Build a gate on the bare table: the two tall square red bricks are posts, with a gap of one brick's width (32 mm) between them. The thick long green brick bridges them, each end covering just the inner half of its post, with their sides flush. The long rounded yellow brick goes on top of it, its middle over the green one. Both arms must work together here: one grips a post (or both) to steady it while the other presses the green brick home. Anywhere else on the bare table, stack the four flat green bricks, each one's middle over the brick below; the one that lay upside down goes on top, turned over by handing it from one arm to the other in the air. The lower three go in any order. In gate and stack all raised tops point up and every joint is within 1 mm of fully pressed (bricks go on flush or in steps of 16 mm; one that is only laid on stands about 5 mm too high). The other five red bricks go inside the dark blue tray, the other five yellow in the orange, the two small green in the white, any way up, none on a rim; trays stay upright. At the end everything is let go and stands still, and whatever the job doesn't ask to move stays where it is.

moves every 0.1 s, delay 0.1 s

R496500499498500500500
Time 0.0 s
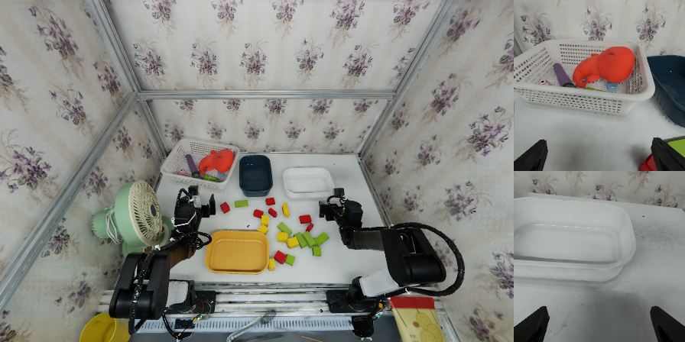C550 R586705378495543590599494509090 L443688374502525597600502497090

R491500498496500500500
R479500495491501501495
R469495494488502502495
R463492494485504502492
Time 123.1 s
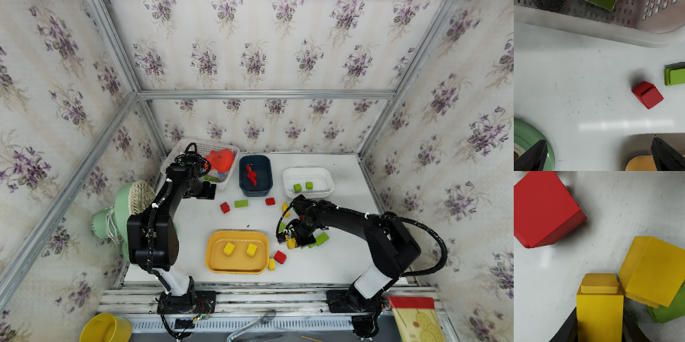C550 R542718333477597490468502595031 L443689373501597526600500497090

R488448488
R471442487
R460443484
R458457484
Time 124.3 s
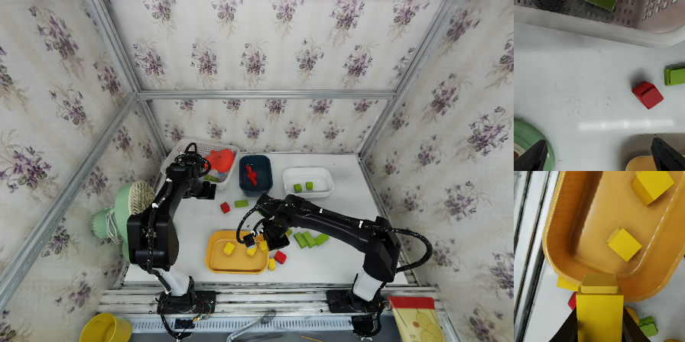C550 R509695321477597489465502594031 L443689373501597526600500497090

R465498498502504501490
R462499497503504501490
R466499496502503501490
R472499498502503501490
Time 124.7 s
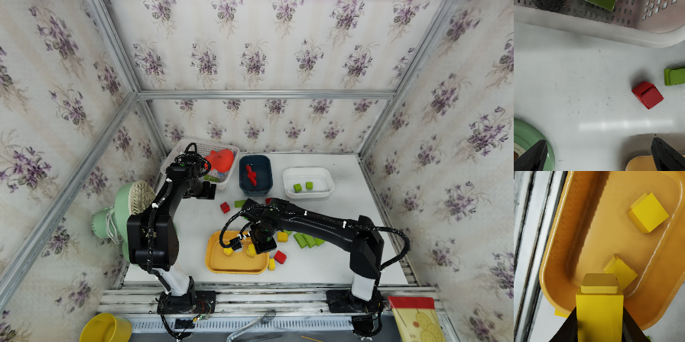C550 R499697319478597489466503594031 L443689373501597526600500497090

R476497501503503502490
R479498502503503502490
R482498501503502502490
R483497502503502502490
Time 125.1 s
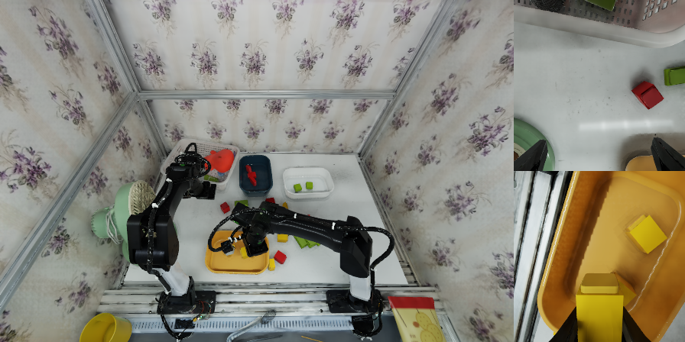C550 R494698318478597489467503594031 L443689373501597526600500497090

R484496503503502502490
R484496504503502502490
R485497503502502502490
R486497502502501502490
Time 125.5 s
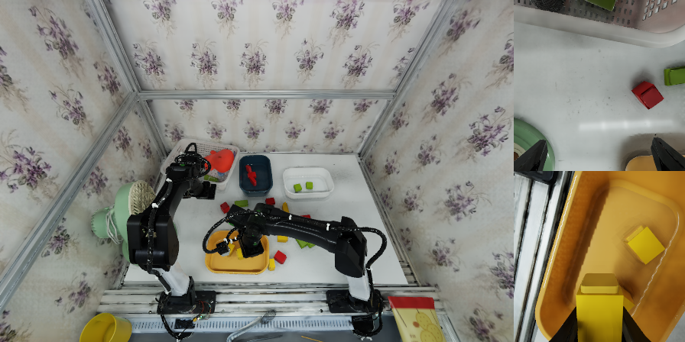C550 R490699317477597490467502595031 L443689373501597526600500497090

R489497502502501502490
R491495502502501502490
R493495503502501502490
R493494504502501502490
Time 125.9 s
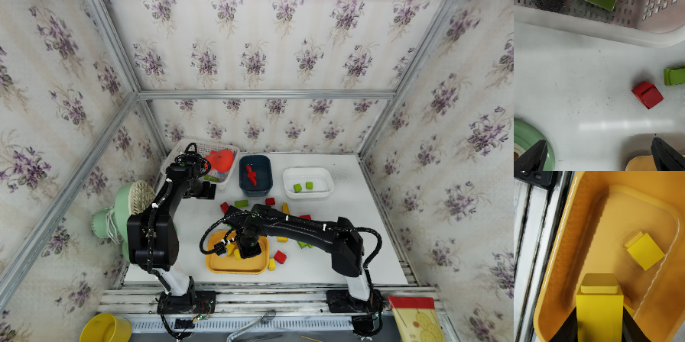C550 R489699317477597490467502595031 L443689373501597526600500497090

R494495504502501502490
R494495504502501502490
R496496503
R497497502
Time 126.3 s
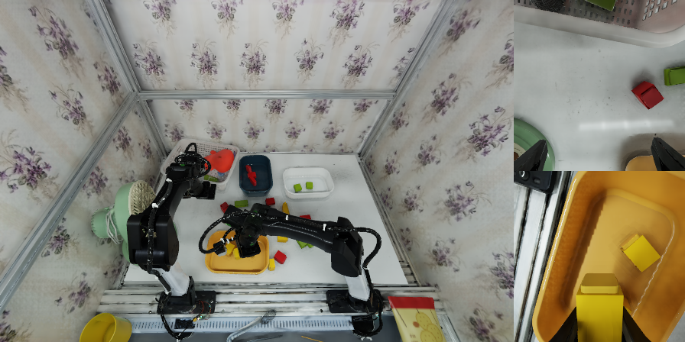C550 R488698318476597491468501595031 L443689373501597526600500497090

R498499501
R498499501
R498499501
hold
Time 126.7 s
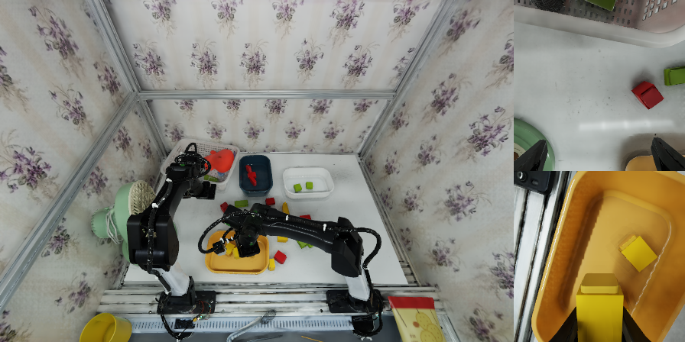C550 R488698318476597492468500595031 L443689373501597526600500497090

hold
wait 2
R500507500
R500513500
R501526500
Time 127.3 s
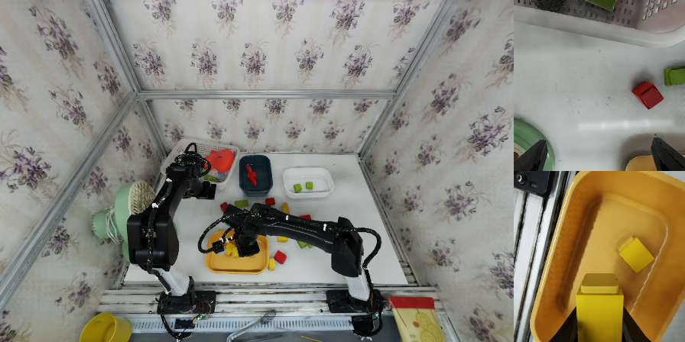C550 R486698318474596492468499595031 L443689373501597526600500497090

R503536499
R503538499
R501527500
R500520500
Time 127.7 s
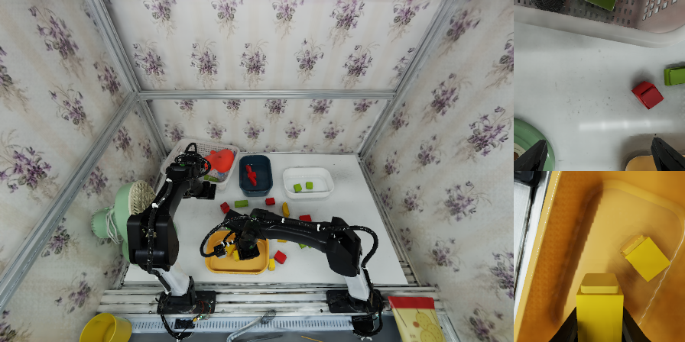C550 R487708318476597491468501595031 L443689373501597526600500497090

R500517500
R502519500
R503519499
R503518499
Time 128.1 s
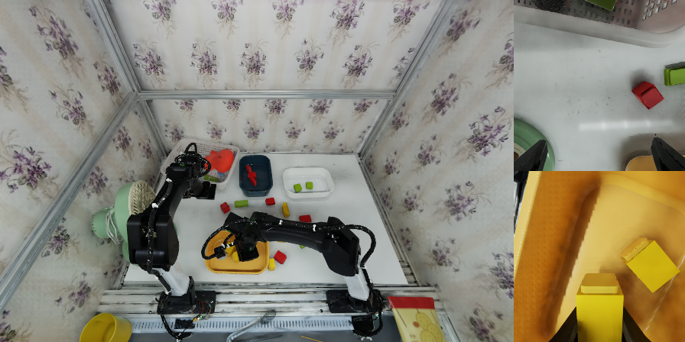C550 R486712318475596492468499595031 L443689373501597526600500497090

R504516499
R504513499
R505513498
R505514498
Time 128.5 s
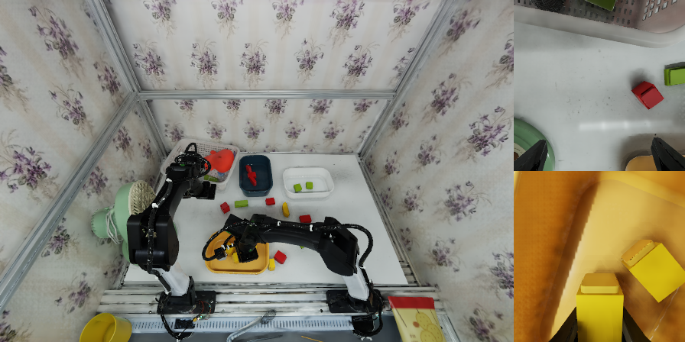C550 R486714319474596493468499595031 L443689373501597526600500497090

R506513498
R506511498
R506509498
R506507498
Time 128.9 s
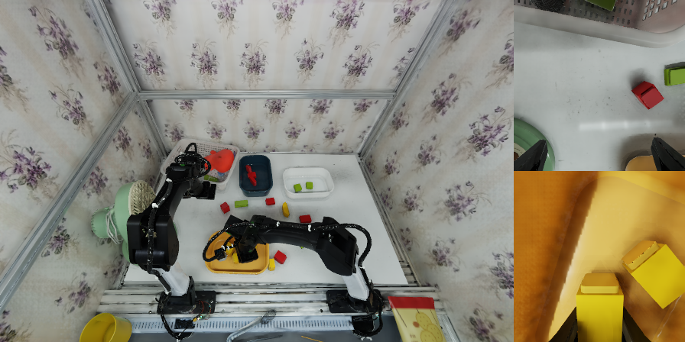C550 R486716319474596493468499595031 L443689373501597526600500497090

R505506498
R503503499
R502502499
hold
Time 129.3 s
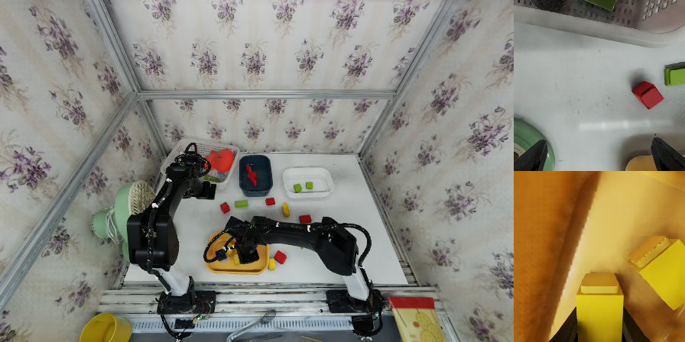C550 R487717318475597492468500595031 L443689373501597526600500497090

hold
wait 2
R500500500500500500514
R500500500500500500513
R500500500500500500511
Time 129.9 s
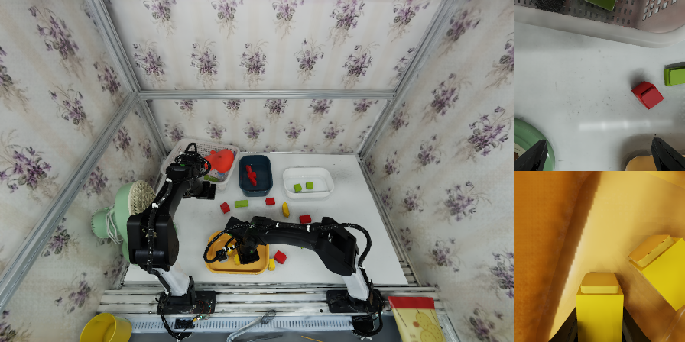C550 R487718318476597492468500595043 L443689373501597526600500497090

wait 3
R500496500
R500493500
R502480500
R503468500
R512448499500503504500
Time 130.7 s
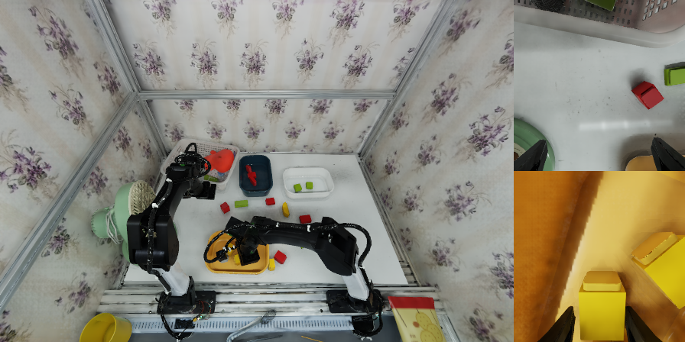C550 R488717318478597491468502595043 L443689373501597526600500497090

R520432498500505508500
R538428494500508512500
R551434493498510514500
R554463492497510512506
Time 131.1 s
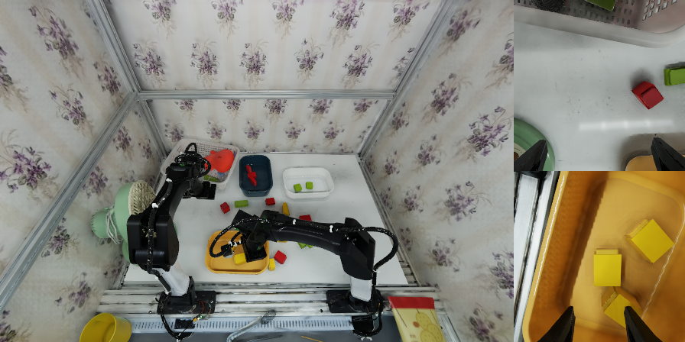C550 R498699316469595493474498596043 L443689373501597526600500497090

R546485492497509511506
R536499493497507511500
R520498496498505510500
R511496500500504511500
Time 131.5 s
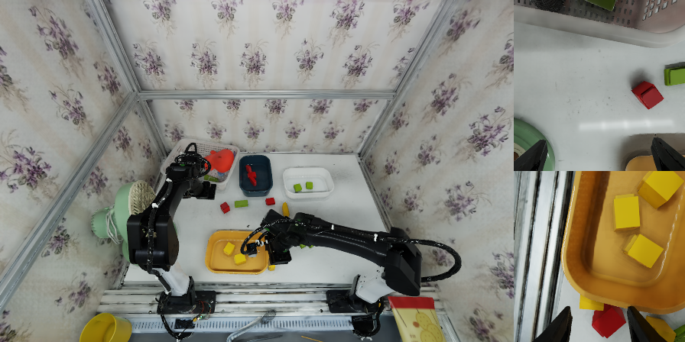C550 R515700313465593492483502598048 L443689373501597526600500497090

R506496501501503512500
R508500499500503511500
R507498500500503510500
R502495501501502510500
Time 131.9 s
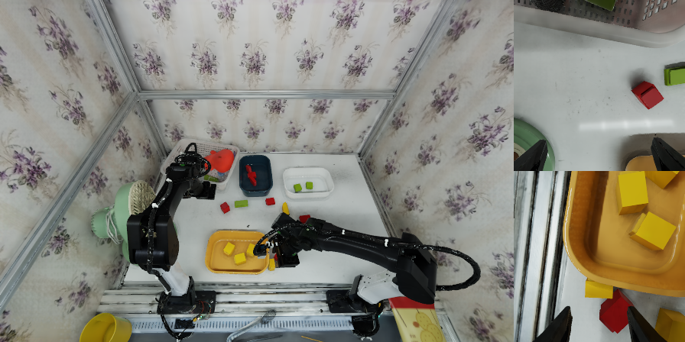C550 R520704312460591492486502599048 L443689373501597526600500497090

R500493502502502509500
R498492502502502508500
R498492502501502507500
R499493502501502507500
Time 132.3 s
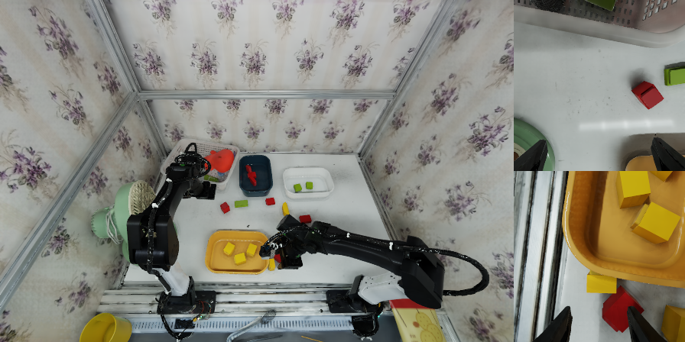C550 R521705312457590493487501599048 L443689373501597526600500497090

R501494501501502507500
R502495501501501507500
R499492501501501507500
R496490502501501506500
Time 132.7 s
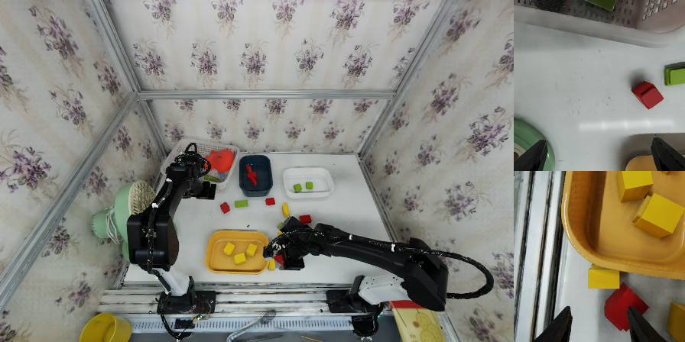C550 R524707311455589493489502599048 L443689373501597526600500497090

R495489502502500506500
R495489502502500505500
R495489502501500505500
R496489502501500505500
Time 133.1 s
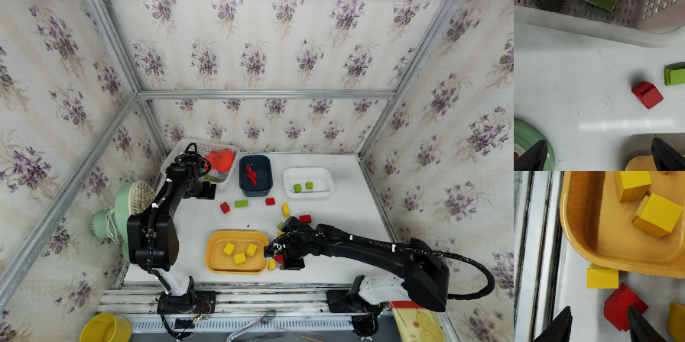C550 R523707312454589494489501599048 L443689373501597526600500497090

R496490502501500504500
R497493501501500503500
R498497501
R499498501
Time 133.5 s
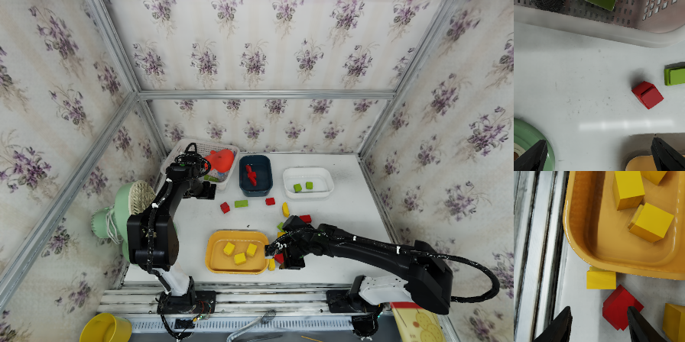C550 R522704312451587494489500599048 L443689373501597526600500497090

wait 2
R496504500
R493509499
R490515499
R490520498
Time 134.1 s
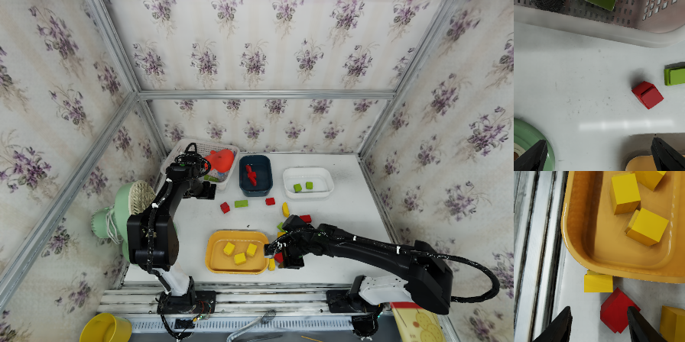C550 R521704313449586496490499599048 L443689373501597526600500497090

R492523497
R494520497
R495517498
R497515499
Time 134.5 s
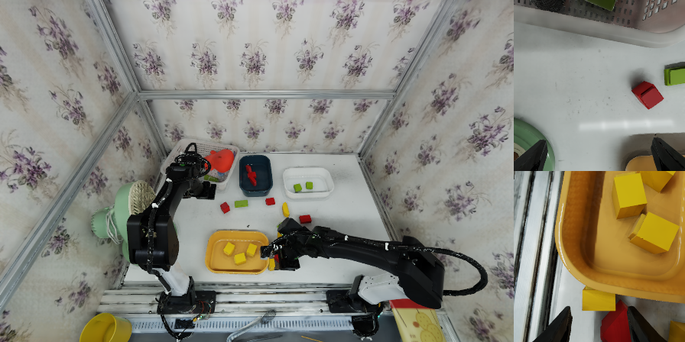C550 R518708312449586494489500599048 L443689373501597526600500497090

R498516499
R499517499
R499518498500500497500
R500516498500500497500
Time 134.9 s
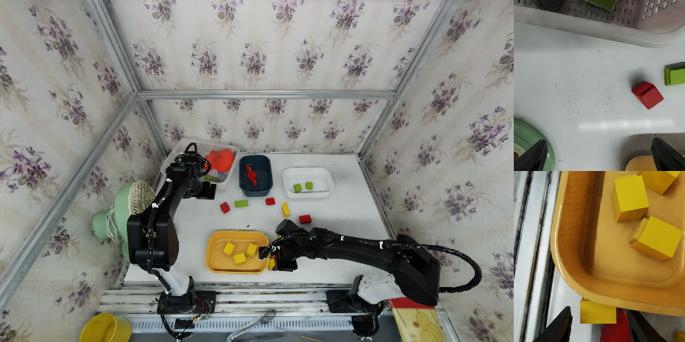C550 R516711312448585494489500599048 L443689373501597526600500497090

R501513499501500497500
R502511499501500497500
R503510499500500497500
R504511498500501496500
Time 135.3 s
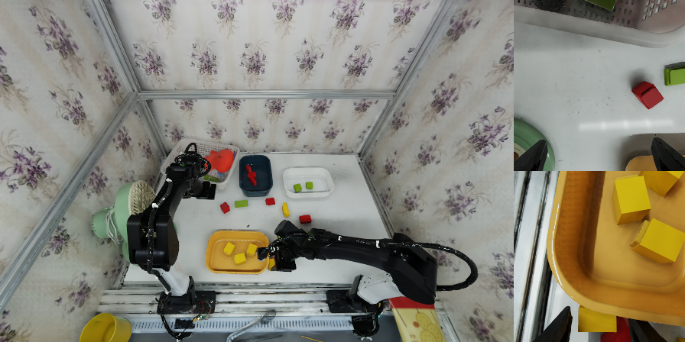C550 R515711312447585494489499599048 L443689373501597526600500497090

R505511498500501496500
R504510498500501496500
R503506500
R501502501
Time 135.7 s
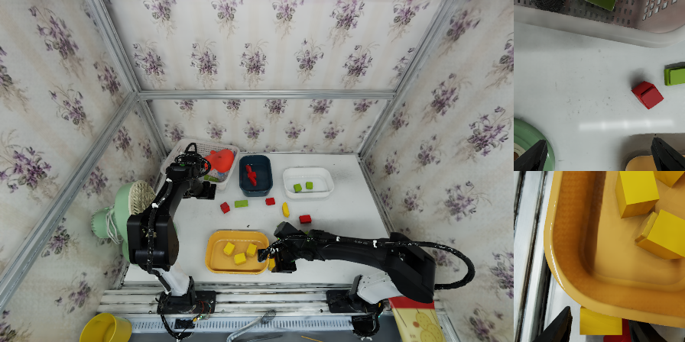C550 R516714311450587494489500599048 L443689373501597526600500497090

hold
hold
hold
hold
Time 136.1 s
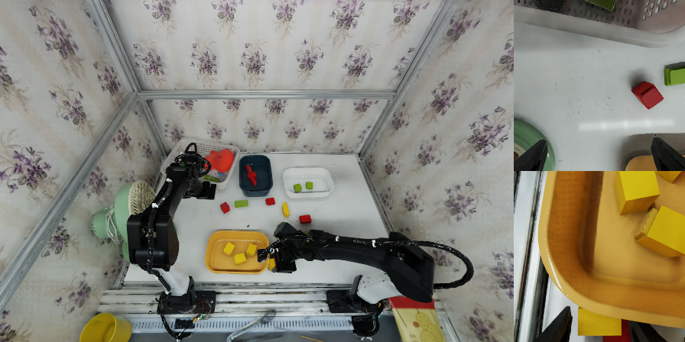C550 R517714312451587495490500599048 L443689373501597526600500497090

R500500500500499500460
R500500500500499500460
R500500500500499500470
R500499500500500500470
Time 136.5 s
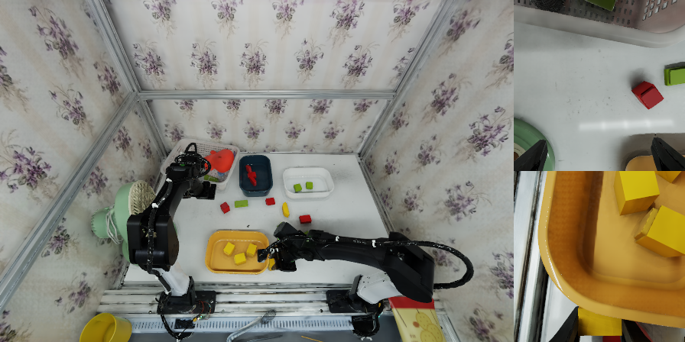C550 R517714312451587495490500599031 L443689373501597526600500497090

R500499500500500500470
R501498500
R502495500
R504489500
R507483500
R509475499
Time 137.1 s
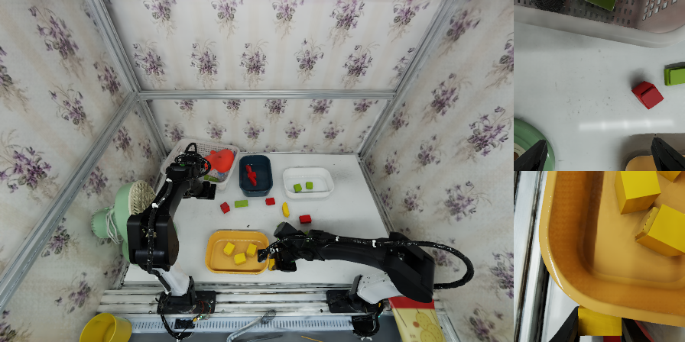C550 R518714311452588494490501599031 L443689373501597526600500497090

R509468501
R509465502
R511466501
R511463499501497504490
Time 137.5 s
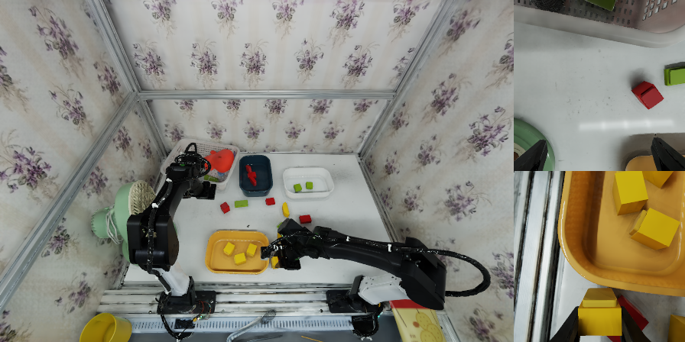C550 R520705312451587496490499600031 L443689373501597526600500497090

R510458498502496507490
R501458498505494514490
R492460498508492520490
R485466498510491524490
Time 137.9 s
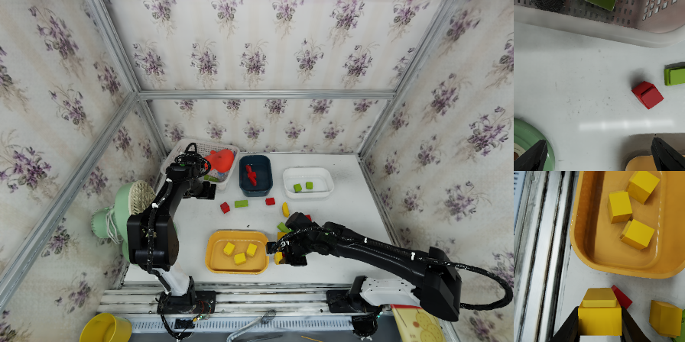C550 R521694312443582498488494599031 L443689373501597526600500497090

R481471499511491526490
R472472501512490526490
R464469503514490528490
R455469505514489525490
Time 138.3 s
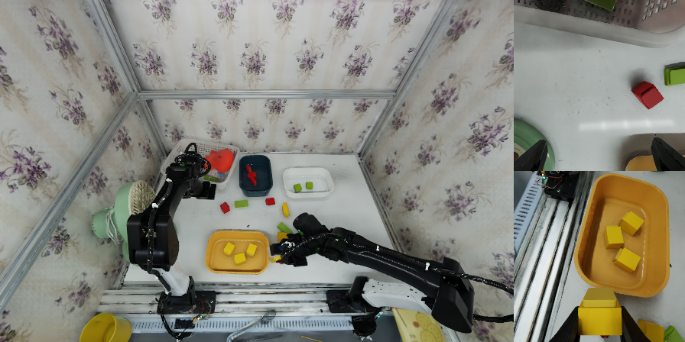C550 R516689312427569501484481597031 L443689373501597526600500497090

R450472504513488522490
R446475504512488519490
R459475504510491515490
R458471506510492514490
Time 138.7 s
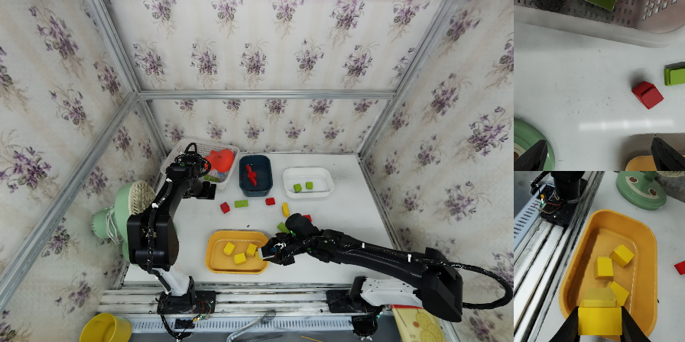C550 R504688313420560498477472593031 L443689373501597526600500497090

R455471506509492511490
R448477505508490509490
R458482503507492507490
R461485503506492505490
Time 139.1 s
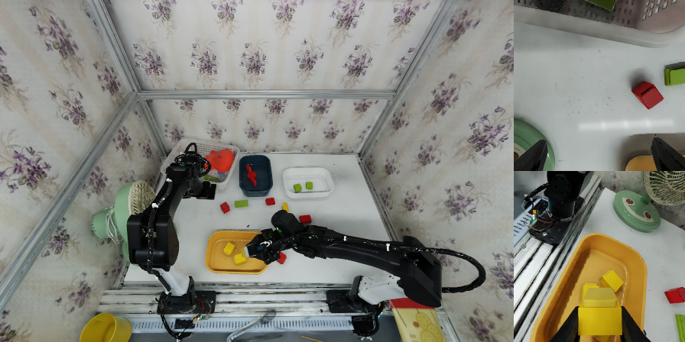C550 R491685315417556495472466590031 L443689373501597526600500497090

R459485502506491503490
R452487503505490502490
R463491501504491501490
R469500499501491494490
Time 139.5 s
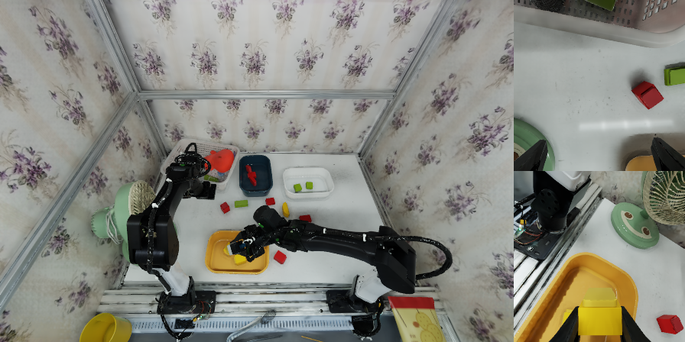C550 R477683317417556492466462586031 L443689373501597526600500497090

R472504498499490489490
R473505498498491488490
R483512495496491483490
R493518493494492479490
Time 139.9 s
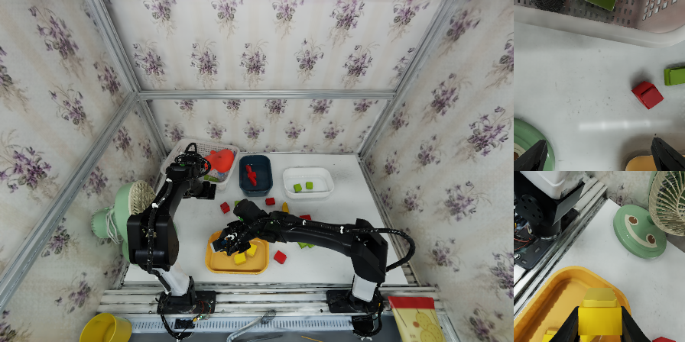C550 R467684318424564486456466583031 L443689373501597526600500497090

R498515493494493482490
R504516492494494481490
R509517491494495480490
R506515492494496481490
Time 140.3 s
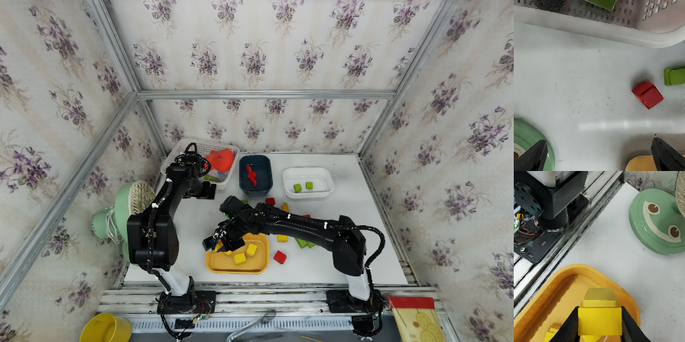C550 R464688318437575479447479582031 L443689373501597526600500497090

R508513492495497485490
R510514493496497485490
R510513495496498485490
R507511497497498485490
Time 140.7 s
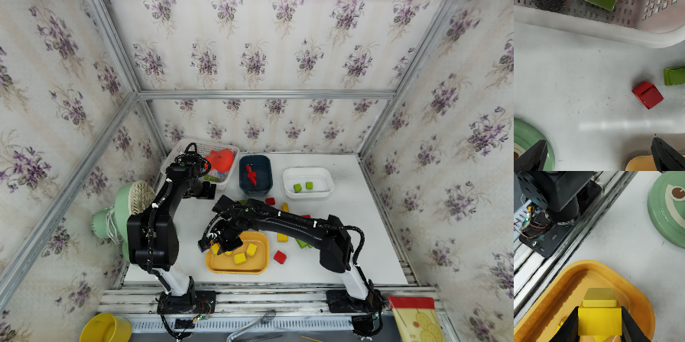C550 R465690317448581474443490582031 L443689373501597526600500497090

R508511496497498486490
R510511495497498487490
R510508495498498491490
R508506496499498494490
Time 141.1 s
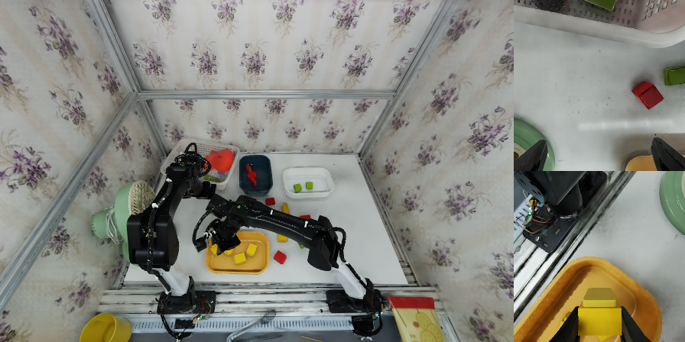C550 R465693317457586472442497582031 L443689373501597526600500497090

R507503497499498496490
R504502498
R502502498
R501502498
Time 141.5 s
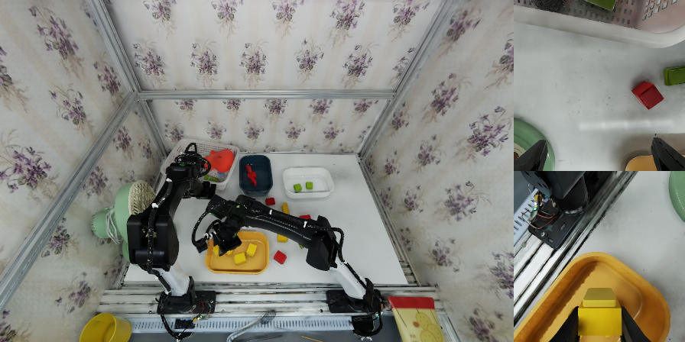C550 R466693317459586471442499581031 L443689373501597526600500497090

R501502499
hold
hold
hold
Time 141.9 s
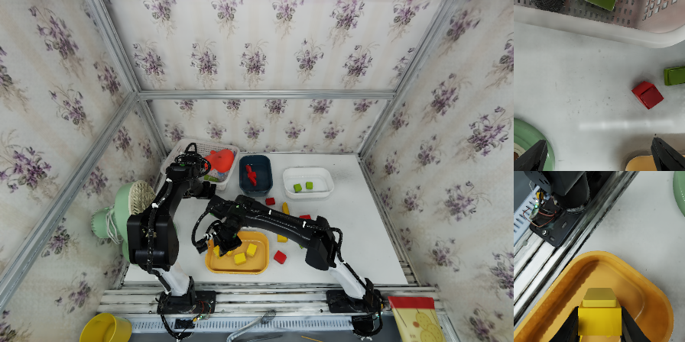C550 R467694316460587470441500581031 L443689373501597526600500497090

hold
hold
R499513500
R499526500
R499525500
